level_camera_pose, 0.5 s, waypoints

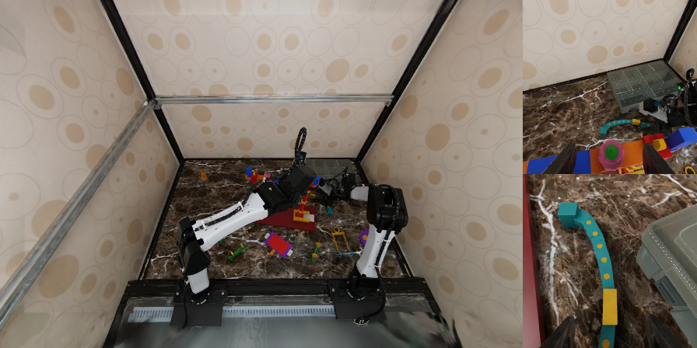R 304 864 576, -67 63 39, 48 -4 88, 57. L 137 550 461, 30 43 85, 94 0 -33, 53. Camera 897, 0 76 65, 100 0 0
R576716394433563539548496588057 L534638365530543585594500467053

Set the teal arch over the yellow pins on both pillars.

R573719397435564542550494587058 L534638365530543585594500467054
